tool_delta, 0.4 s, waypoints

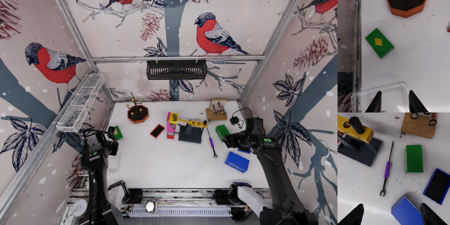R 329 684 373, -15 82 55, 97 0 26, 76. L -345 735 368, -8 76 64, 97 20 -12, 34. Camera 899, -2 77 64, 100 2 0

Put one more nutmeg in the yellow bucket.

R500500500500500500501 L406428501509469499501
